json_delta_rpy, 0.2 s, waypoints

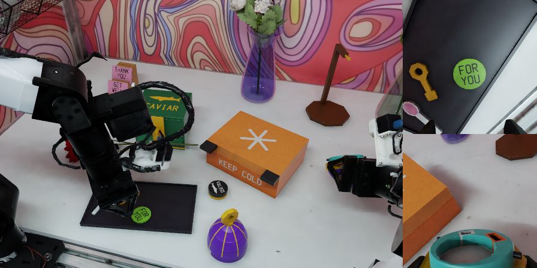R 298 -295 83, 75 46 -48, 40 -89 -23, 80. L 113 116 71, 11 -13 -99, -76 -64 0, 56. Camera -243 -130 566, 74 20 -64, 26 -97 0

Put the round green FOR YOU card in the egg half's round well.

{"right": {"position": {"x": -0.2, "y": -0.7, "z": -0.9}, "rotation": {"roll": -0.1, "pitch": -0.3, "yaw": 0.0}, "grip": 0.43}, "left": {"grip": 0.62}}
